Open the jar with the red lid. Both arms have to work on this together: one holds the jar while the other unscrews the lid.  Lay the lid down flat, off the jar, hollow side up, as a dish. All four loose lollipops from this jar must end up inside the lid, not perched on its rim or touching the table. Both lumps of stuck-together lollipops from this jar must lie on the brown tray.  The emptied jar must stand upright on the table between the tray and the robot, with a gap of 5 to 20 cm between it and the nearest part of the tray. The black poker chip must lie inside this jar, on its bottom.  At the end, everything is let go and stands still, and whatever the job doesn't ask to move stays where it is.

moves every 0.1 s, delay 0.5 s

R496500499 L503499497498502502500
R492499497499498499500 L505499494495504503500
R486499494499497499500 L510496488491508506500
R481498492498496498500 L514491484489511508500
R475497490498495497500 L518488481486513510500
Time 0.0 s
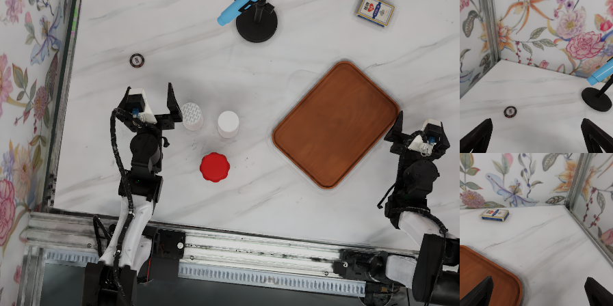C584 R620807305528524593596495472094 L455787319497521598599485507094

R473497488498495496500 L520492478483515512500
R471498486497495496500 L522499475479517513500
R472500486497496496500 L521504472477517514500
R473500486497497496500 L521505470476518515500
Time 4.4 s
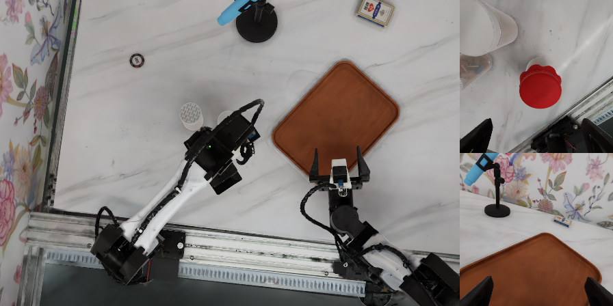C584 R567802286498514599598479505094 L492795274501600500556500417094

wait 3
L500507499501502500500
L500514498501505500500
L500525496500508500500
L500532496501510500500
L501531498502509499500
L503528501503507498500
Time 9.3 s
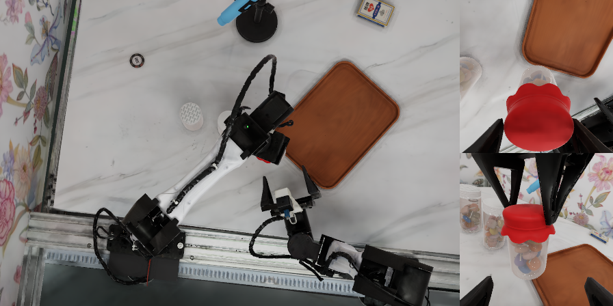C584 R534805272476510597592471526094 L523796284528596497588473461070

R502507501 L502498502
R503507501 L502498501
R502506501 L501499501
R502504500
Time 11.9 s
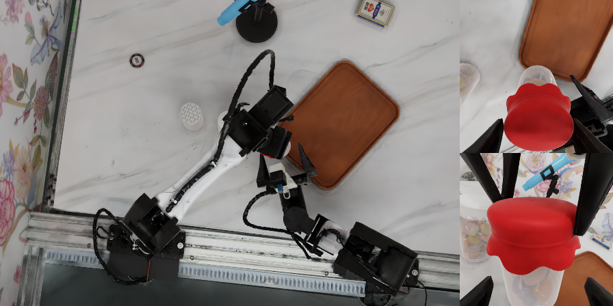C584 R533808286478511597591467524094 L525794287532595499588470463070

R496495503501500502460
R497494503502501502460 L497501498
R497494503501501502460 L497501498
R498494502501500502460 L498501498
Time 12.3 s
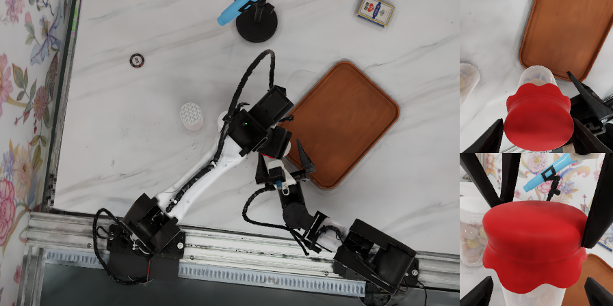C584 R532808287477511597591467525085 L525794287532595499588470463070

R499494502 L498501498492480502490
R499494501 L499501497485460501490
R499494501 L499500498479443501490
R500494501 L499500498476434501490
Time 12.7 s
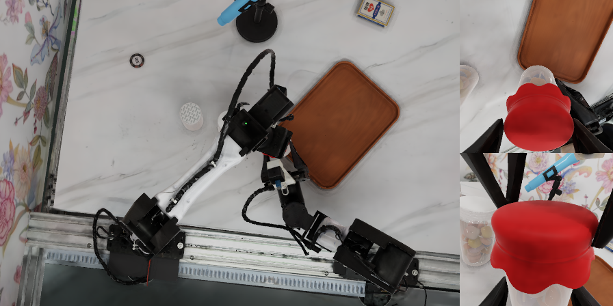C584 R531808288477511597591467526062 L526793287533594499588469463070

R500494501 L499500498474430501490
R500494501 L500500497473428501490
R500494500 L500500497473428500490
R500495500 L501500498473427500490
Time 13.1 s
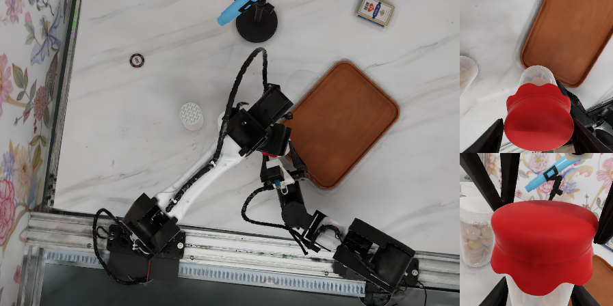C584 R531808288476511596591467526062 L525793288533594499593468482070

R500495500 L500497498480447500490
R499495500 L499495497487467500490
R499495500 L498494497493483500490
R499496500 L498492497496491501490
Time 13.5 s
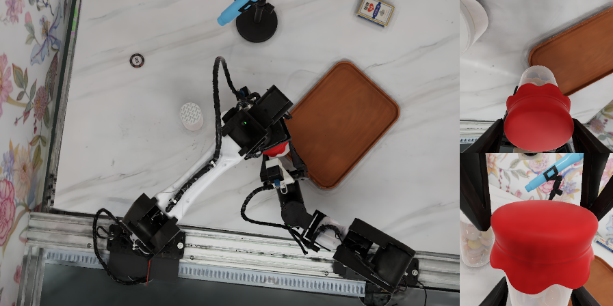C584 R531808288477512597591467526062 L525793288533595500583472549070

R499496500 L497490497497495501490
R500497500 L497491497497497501490
L497494497498498501490
L498496497498498501490
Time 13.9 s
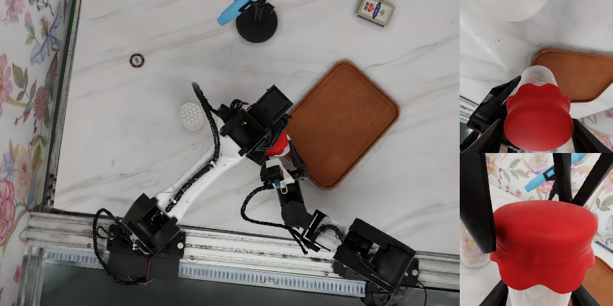C584 R531808288477512597591466526062 L526793288533594500550483585070

R501502500 L498496497
R501502500 L498496497
R501502500 L498496497
R501502500 L498497497
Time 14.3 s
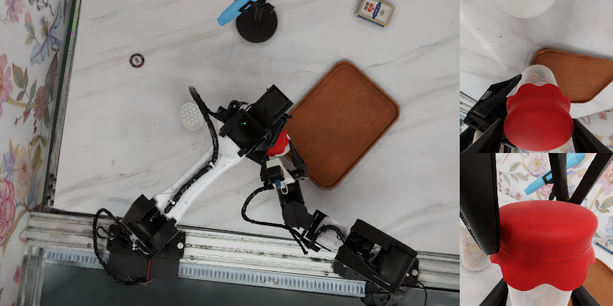C584 R530806288476510597591467526062 L526791288533594500546484588070

R501503500 L499498497
R501503500 L499500497
R501503500 L499500498
R501503500 L499501498
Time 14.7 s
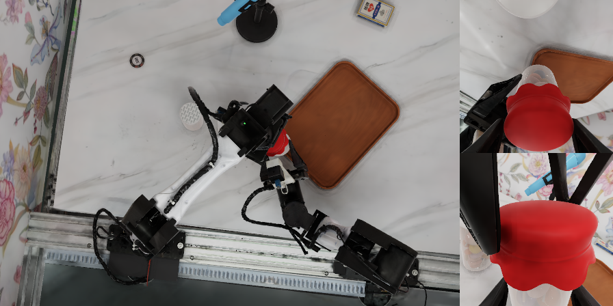C584 R530806288476510597591468526062 L525791288533595500545484588070

R501503500 L499501498
R501503500 L499501498
R501503500 L499501498
R501503500 L499501498
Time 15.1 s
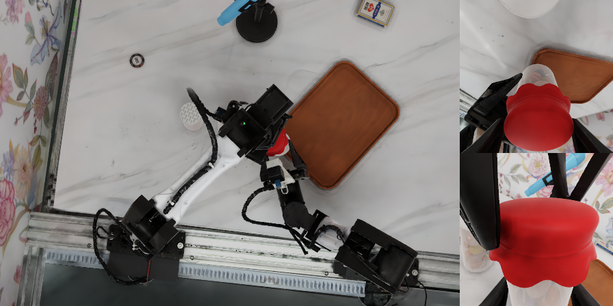C584 R530806288476509597591468526062 L525790288532595500544485589070

R501503500 L499501498
R501503500 L499501498
R501503500 L499501498
R501503500 L499501498
R501503500 L500501498
R501503500 L500501498
R501503500 L500501498
R501502500 L500502498
R501502500 L500502498
L500502498
L497493498
L494484498
L491475498501501498490
L489471499502502497490
L491476499505505494490
L491479500509506492490
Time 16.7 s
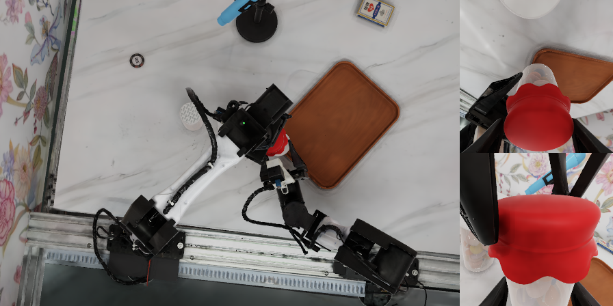C584 R530806288476510597591469526062 L525790288532595500544485589070

R507502502499499496490 L496482506516508486490
R512503503497496493490 L499485514521509482490
R524506507494494488490 L504485520524510479490
R533505509491492484490 L508483522525511478490
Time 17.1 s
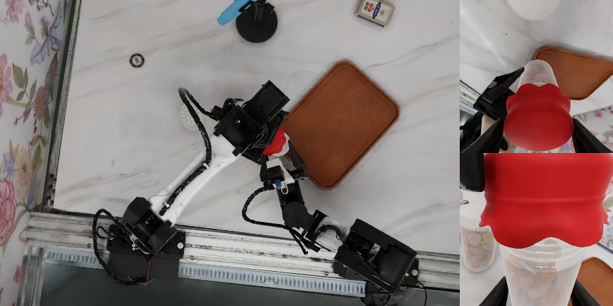C584 R530806288476510597592469526062 L523785287533594498544487589070

R524503506492491486490 L513482526524509480490
R521507504490488484490 L513481527525508479490
R521514503488486481490 L513480526526508479490
R518517500488486481490 L511480524524507481490
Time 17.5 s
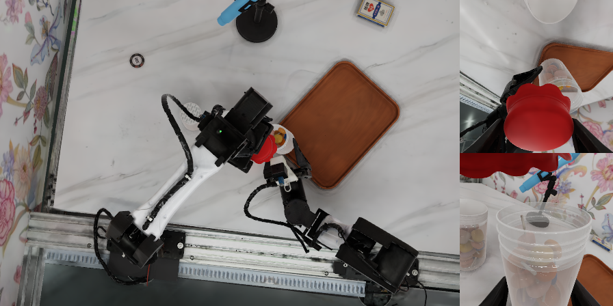C584 R535807290480512597591467523062 L517783282540592498548481586070

R523515502488487481490 L511476525526508480490
R522517502487485481490 L511475526527509478490
R517516499488485483490 L509478524525507481490
R520514500488486483490 L509475524526507480490
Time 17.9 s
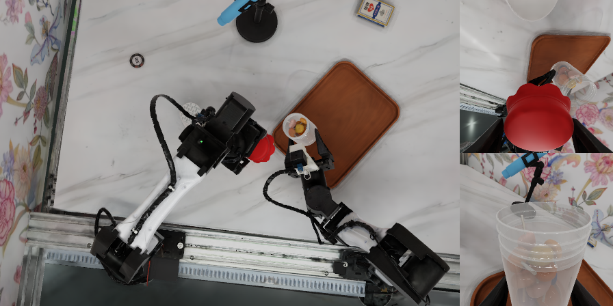C584 R548806295482520596587459525062 L516783283553585504551465579070

R519513501487485482490 L510473524528508479490
R514509502489485485490 L509474523526507481490
R518504506490486485490 L508472522527507480490
R519504506490485485490 L508470522528508479490
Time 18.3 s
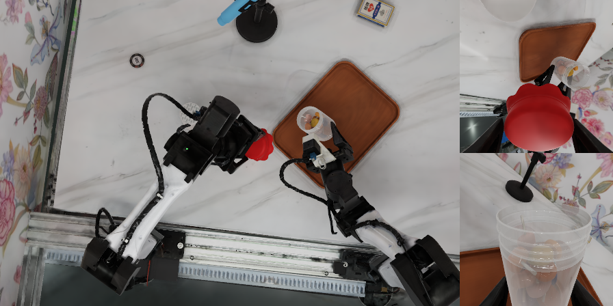C584 R560809299483533593579448533062 L515782284564576508550450571070

R518503505490485486490 L507472520527507481490
R521502506490485485490 L506470520528508480490
R521502506489484484490 L507469519529508480490
R519502506490484485490 L505469518528507481490
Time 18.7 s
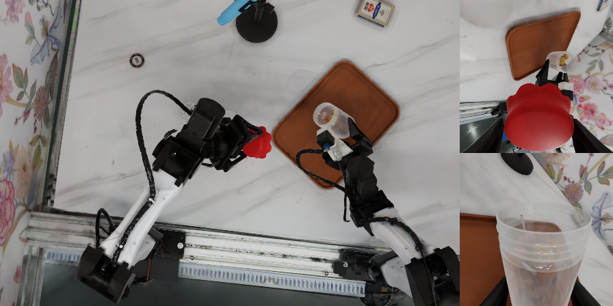C584 R571813302486546587569441542062 L515782285574566512546437563070

R521506506488485483490 L504468517530508479490
R522511505485485481490 L503466517532509477490
R513511501487486486490 L503468516529507481490
R505508499489488486490 L503466515530507480490
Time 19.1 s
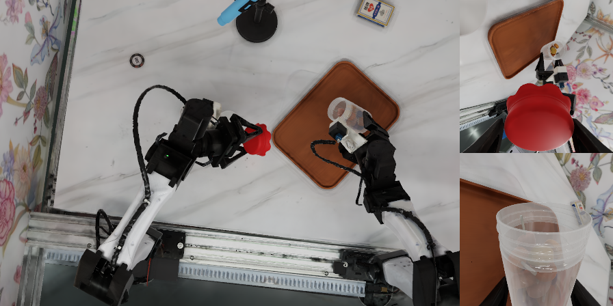C584 R583814305489557582558437551062 L515781286583554513540425553070

R498507496490489485490 L503464514532508479490
R494506497490491481490 L500469513532508479490
R491504498491493477490 L500470513531508479490
R488503497491494475490 L500470511529507480490
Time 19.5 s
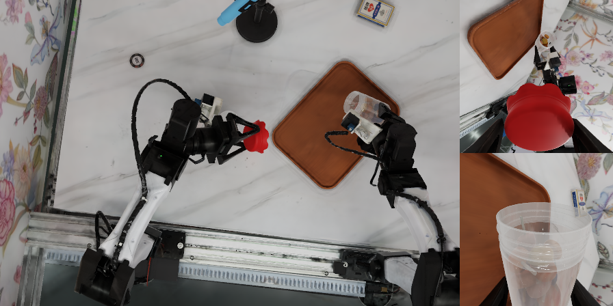C584 R594815310496566575544433560062 L514780288591540512531415543070

R489503497491496473490 L499469509528506481490
R492502497491498473490 L499469507527505484490
R494502497492498473490 L498469506525503486490
R495500493492499475490 L499472505522501489490
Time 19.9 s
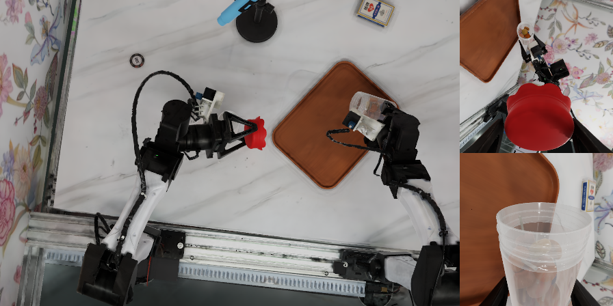C584 R597816310504572569530433568062 L514777290597523510520406528070

R496499490493499477490 L498476504519500492490
R496496481493499479490 L498480504517499494490
R495494473493499481490 L498483504515498495490
R495493466493499482490 L498484505514497495490
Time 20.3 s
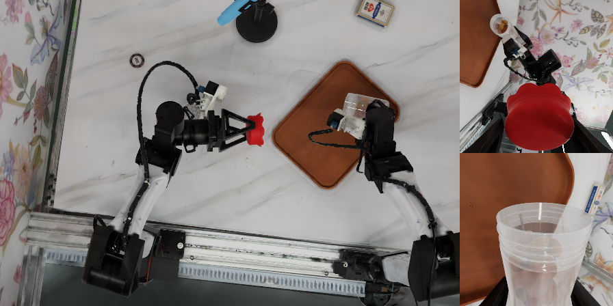C584 R593817311520573565510432573062 L514776291599509505508402517070

R495491461493499483490 L498486505513497496490
R496490457494500483490 L499487504512497496490
R498491455494501483490 L500489504510498497490
R499492454493501483490 L500491503509498497490
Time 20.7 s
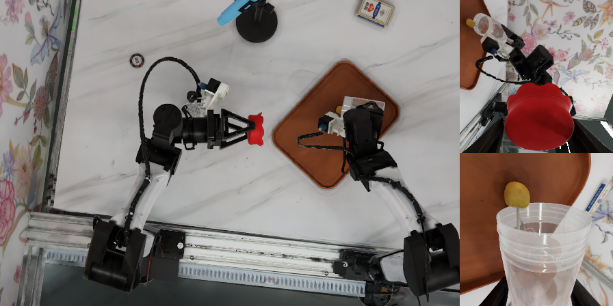C584 R591817309535570562496435576062 L514773291600505502504401511070

R502492456493501484490 L500493503506498498490
R505493465493501487490 L500495502504499499490
R507492469493501488490 L500497501
R506491472493501489490
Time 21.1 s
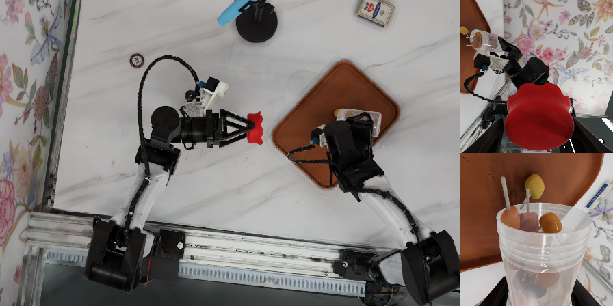C584 R588814301545565561485438577062 L514771292600503503502400506070

R503489474494500490490
R502487477495500492490
R503488482496500494490
R503489484496500494490
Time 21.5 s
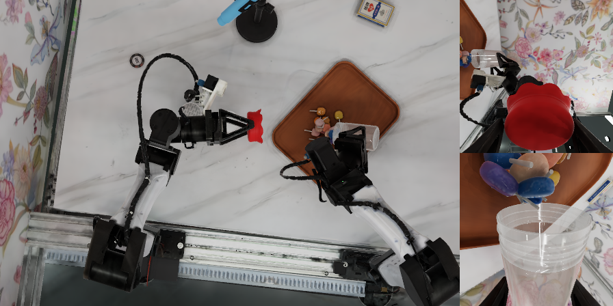C584 R586811292552561560478442578062 L514770292600501505501400500070

R503490484495499494490
R501489484495499494490
R501488484495499494490
R502489485495499494490
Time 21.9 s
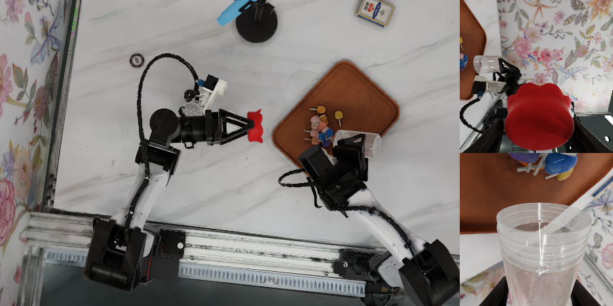C584 R585810287557558558476444579062 L514770292600501505501400500070

R503492487495499494490
R504494489495499495490
R504495490495498496490 L500498500
R503495491495498496490 L500498500
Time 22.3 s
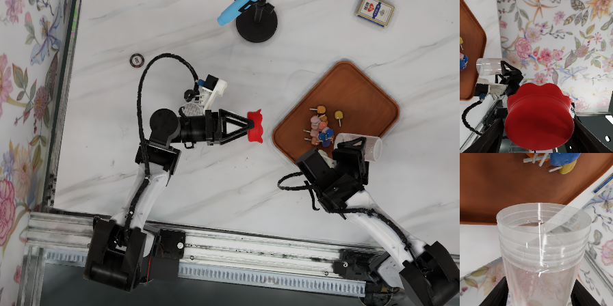C584 R585808285559557557475445580061 L514770292600501505501400500070

R502495491495498496490 L500498500
R502496492496498496490
R502497494497498497490
R503498496498499498490
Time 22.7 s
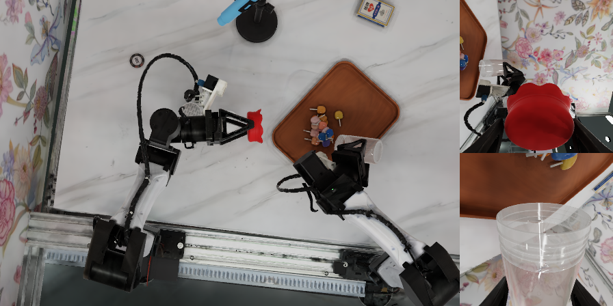C584 R585807284560556557475446580061 L514770292600501505501400500070

R502500497
R502501498
R501502499
hold
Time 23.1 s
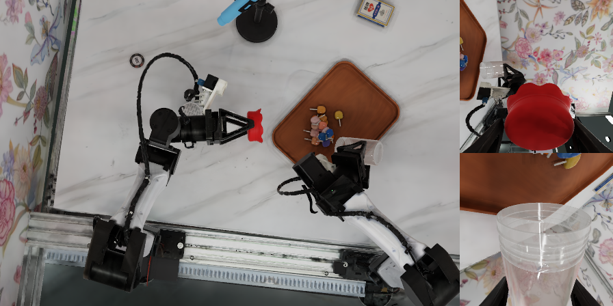C584 R585806283560556557473448581061 L514770292600501505501400500070

hold
hold
hold
hold
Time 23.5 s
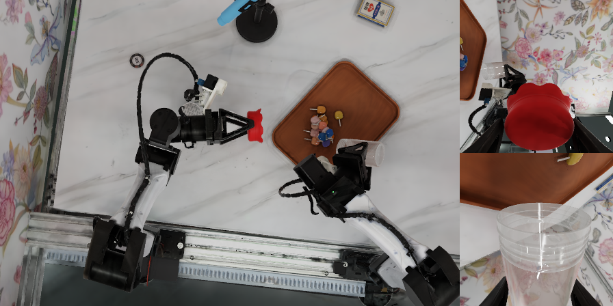C584 R586805282561556556472449581061 L514770292600501505501400500070

hold
R495501499499499503490
R489500498498499507490
R478499495496497514490
R469498493493496520490
R461495492492495526490
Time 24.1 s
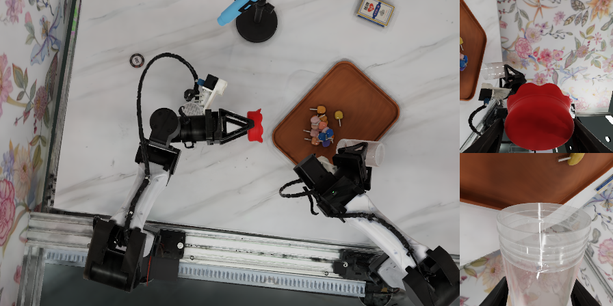C584 R586805282561556556471450582061 L514770292600501505501400500070

R457496490490495528490
R455498488489494529490
R454499486488494530490
R453500486488494530490
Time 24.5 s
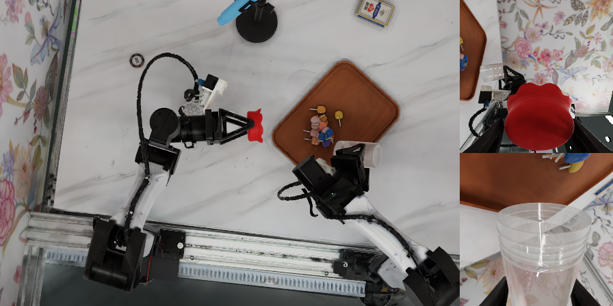C584 R583805281557560556471450582061 L514770292600501505501400500070

R451498487488494531490
R449498488488494531490
R448498489488494532490
R447499490489493533490
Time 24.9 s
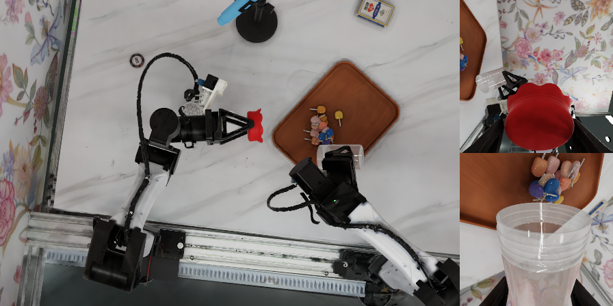C584 R572804279538575555478450584061 L514770292600501505501400500070

R445498492490493534490
R444498495490493535490
R444500495490493535490
R444502494489493534490
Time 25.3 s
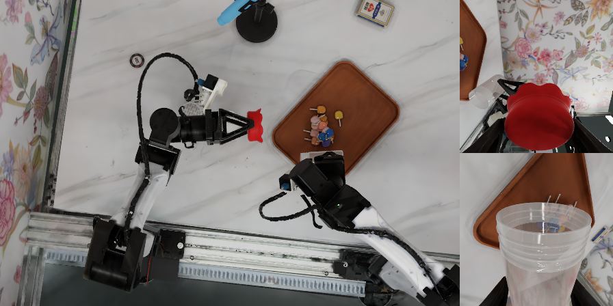C584 R561804275516587547485455588061 L514770292600501505501400500070

R446503494489493534490
R445502496489493534490
R445502496489493534490
R444501496489493534490
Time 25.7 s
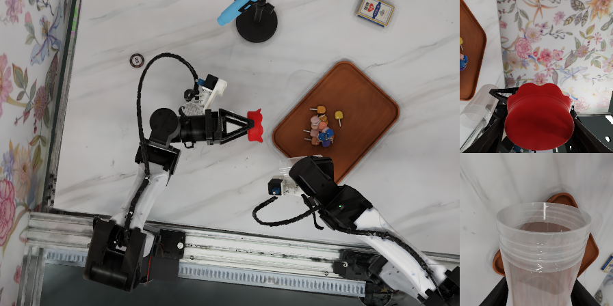C584 R549806272490592539490460591061 L514770292600501505501400500070

R444499496489492535490
R444496497489492535490
R445494498489492536490
R445492498490492536490
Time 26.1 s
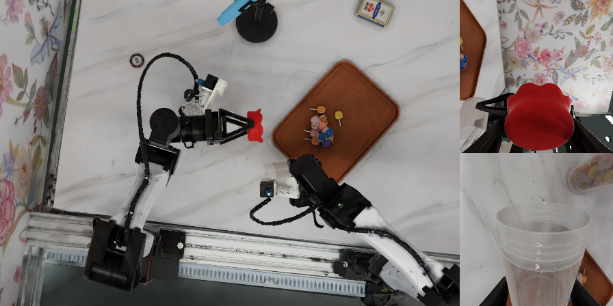C584 R537808270464589530494466594061 L514770292600501505501400500070

R446490497490491536490
R447488497491491536490
R448485496491491535490
R451483496492491534490
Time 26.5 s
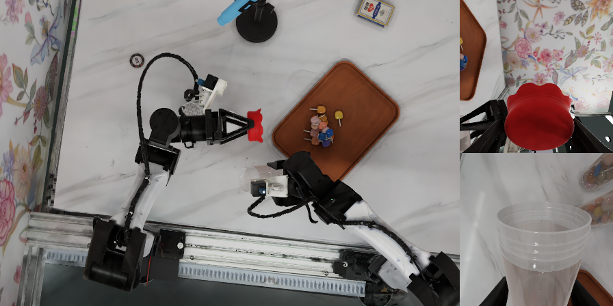C584 R524812268442579518497475597061 L514770292600501505501400500070

R454481495493490533490
R456480492494490532490
R459480491494490531490
R462480491495490530490
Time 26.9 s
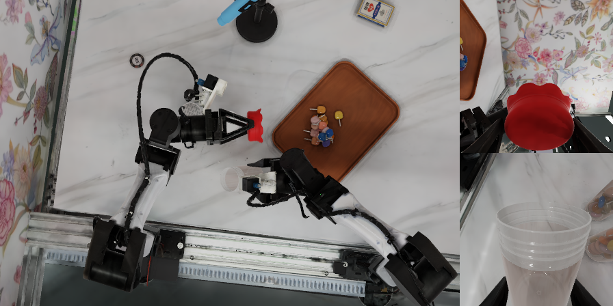C584 R512816267423563509499485599061 L514770292600501505501400500070

R464481491495490530490
R468484492496490528490
R470485494498490526490
R478480495501492521490
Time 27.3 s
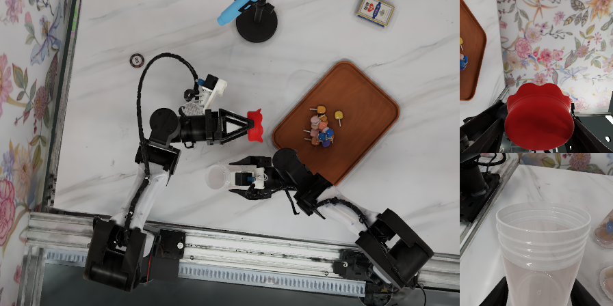C584 R500818268410544502499493600061 L514770292600501505501400500070

R485483495502493517490
R491488495503493513490
R492496495503494510490
R494502494502494508490
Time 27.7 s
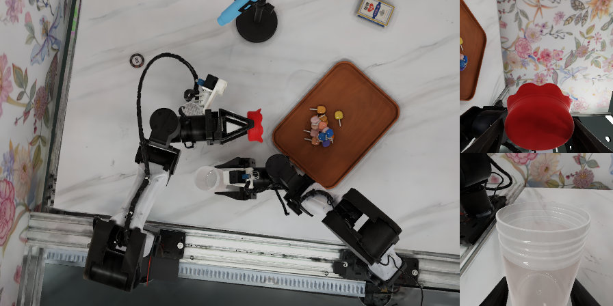C584 R491822266403526496497502600061 L514770292600501505501400500070

R496499494502494507490
R496497495502494506490
R496497495502494506490
R496499495502495506490
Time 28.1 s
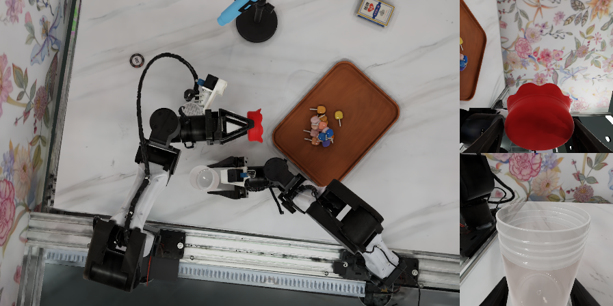C584 R487821266401514495495501600061 L514770292600501505501400500070

R497503495502495505490
R498503495501495504490
R497498495502495504490
R497496495502495504490
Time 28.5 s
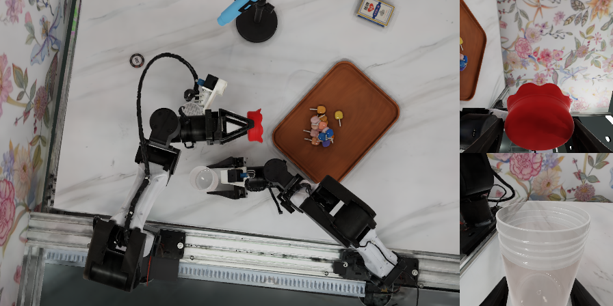C584 R486823266401512494494501600061 L514770292600501505501400500070

R497496495502495504490
R497496495502495504490
R497496495502495504490
R497496495502495504490
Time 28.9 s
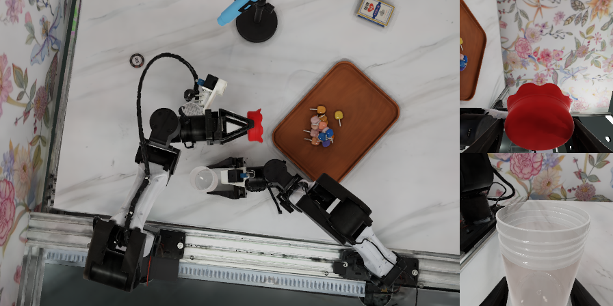C584 R486825266401512494494501600061 L514770292600501505501400500070

R498497495501496503490
R499497496500497502490
R500498497
hold
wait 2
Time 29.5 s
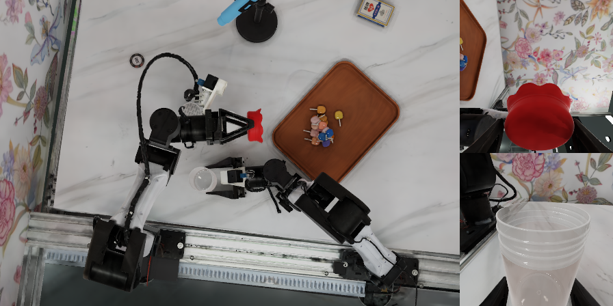C584 R486825266401510492492500600061 L514770292600501505501400500070

hold
R500501501500500500525
R500501501500500500525
R500501501500500500522
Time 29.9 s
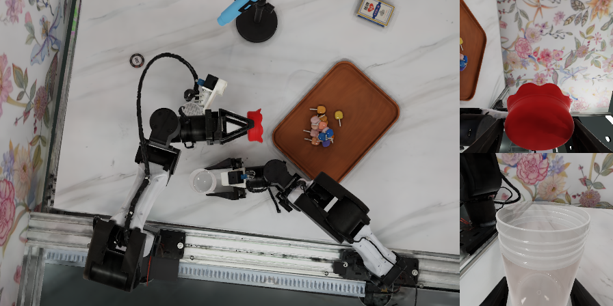C584 R486824265401508490490499599061 L514770292600501505501400500070

hold
hold
hold
R508496501500500498509
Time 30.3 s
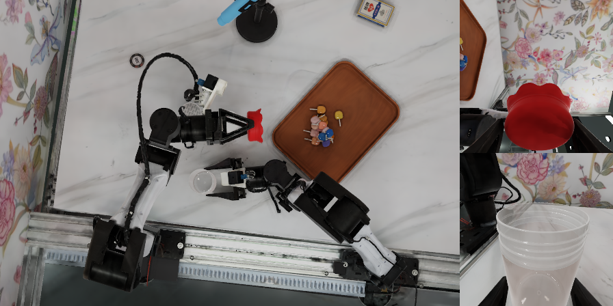C584 R486824265401508490490499599073 L514770292600501505501400500070

R516491502500501497509
R533481505500502496505
R545468509502503495500
R551455519503507498500
R552453522503509499500
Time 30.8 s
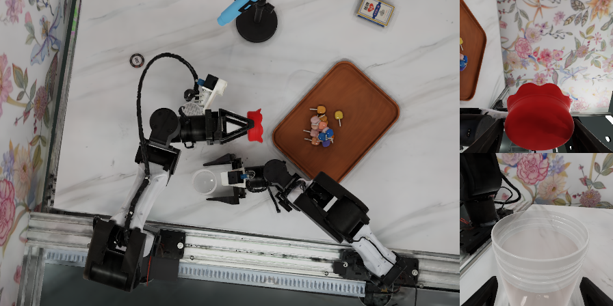C584 R485824265401508489489499599086 L514770292600501505501400500070

R551458522501511500500
R550463521499513500500
R547462522498512501500
R545458524498510502500
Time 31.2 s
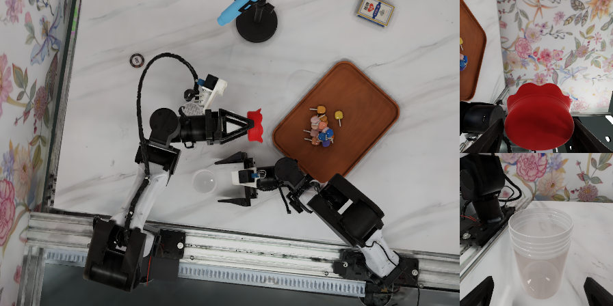C584 R495820266401512492492501600093 L514770292600501505501400500070

R541454525497506502500
R538453524496501502500
R528451523496494502500
R521450521496489502500
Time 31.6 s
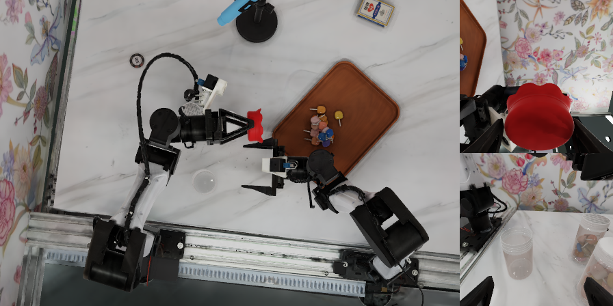C584 R511804275401509506506497600093 L514770292600501505501400500070

R513457515496485502500
R510463509495484501500
R507474504494486500500
R506484503493488499500
